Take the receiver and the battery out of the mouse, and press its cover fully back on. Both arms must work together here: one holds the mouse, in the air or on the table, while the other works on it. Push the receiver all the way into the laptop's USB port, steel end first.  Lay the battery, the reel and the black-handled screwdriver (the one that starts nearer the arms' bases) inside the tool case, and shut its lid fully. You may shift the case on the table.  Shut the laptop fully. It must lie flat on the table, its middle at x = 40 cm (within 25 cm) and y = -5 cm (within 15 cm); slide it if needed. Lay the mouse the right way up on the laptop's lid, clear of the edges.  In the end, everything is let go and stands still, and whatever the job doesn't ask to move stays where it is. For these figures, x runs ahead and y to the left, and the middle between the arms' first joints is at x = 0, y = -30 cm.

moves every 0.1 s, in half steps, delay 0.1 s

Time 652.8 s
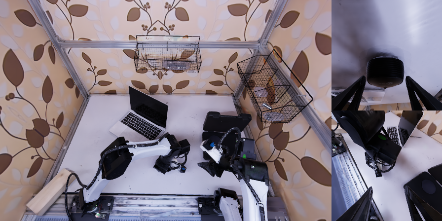C550 R538669320436562545558501581063 L497719332479597510456499410081

L501510498
L501510498
L501508498
L502506499
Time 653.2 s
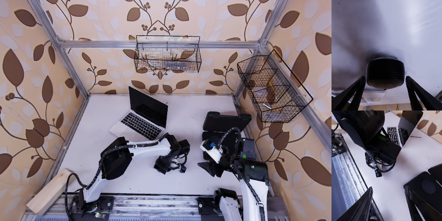C550 R538669320436562545558501581063 L496720332479597510457500410081

hold
hold
hold
L499500498500500500460
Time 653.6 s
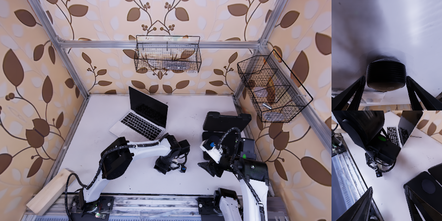C550 R538670320436562545558501581063 L497720332480597510458500409081

L499500498500500500460
L499498498500500500460
L499498498500500500460
L499498498500500500460
